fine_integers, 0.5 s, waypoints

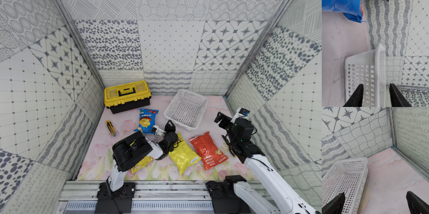R 339 -332 233, 92 -22 -32, -32 -90 -29, 93. L 368 -1 108, 98 -7 -17, 16 -11 98, 42. Camera -41 61 799, 63 0 -78, 0 -100 0
33865,-33216,23344,-24258,6785,-18118,9313,36805,-52,10809,14478,12189,11367,4228

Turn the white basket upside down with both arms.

33865,-33216,23348,-24257,6785,-18120,9313,40590,-592,10314,14355,12242,11433,4220
